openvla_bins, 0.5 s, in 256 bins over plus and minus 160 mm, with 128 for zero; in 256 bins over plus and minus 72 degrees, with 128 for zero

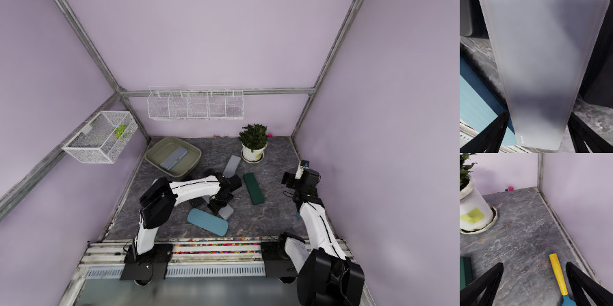R 347 127 736, 25 -22 94, 95 23 -20, 89. L -50 289 754, -6 68 73, 67 -51 53, 80. Camera 794, 0 -63 -77

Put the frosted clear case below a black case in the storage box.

128 128 128 128 128 128 255 127 128 129 128 128 129 77
